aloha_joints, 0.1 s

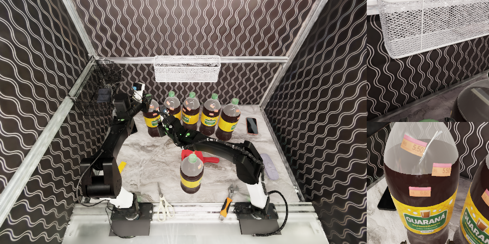R joints 57 119 100 -3 23 11, 391 170 246, 79 50 -36, 52 -85 -5, 33. L joints 2 89 70 11 29 4, 489 236 336, 88 -46 -14, -46 -89 -1, 31. Camera -124 57 884, 62 -1 -78, -1 -100 0
[0.030, 1.546, 1.222, 0.187, 0.506, 0.069, 0.33, 1.001, 2.074, 1.742, -0.059, 0.394, 0.199, 0.35]

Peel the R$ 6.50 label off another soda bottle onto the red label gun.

[0.030, 1.546, 1.222, 0.187, 0.506, 0.068, 0.28, 1.013, 2.073, 1.767, -0.039, 0.403, 0.207, 0.36]
